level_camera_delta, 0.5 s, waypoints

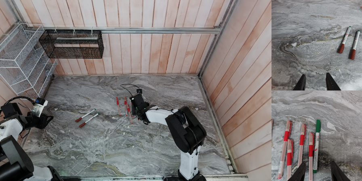R 27 821 549, -5 72 69, 100 -2 9, 45. L -478 761 440, 23 72 65, 95 -2 -32, 35. Camera 878, 0 77 64, 100 0 0

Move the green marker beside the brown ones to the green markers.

R499505522500501500483 L500500500500500500501
